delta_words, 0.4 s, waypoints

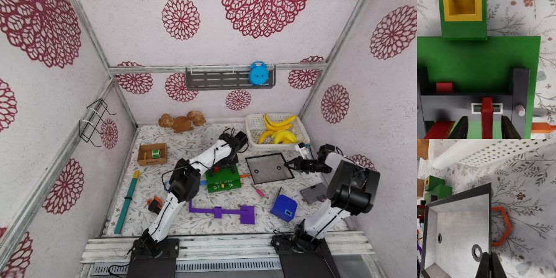R 402 790 479, -64 64 42, 74 66 12, 2. L 76 791 492, -5 97 23, 99 1 16, 36. Camera 881, -1 77 64, 100 2 0

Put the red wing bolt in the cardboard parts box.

R right 0 close 2 L right 1 down 2 away 6 tipaway 1 tipright 1 close 1
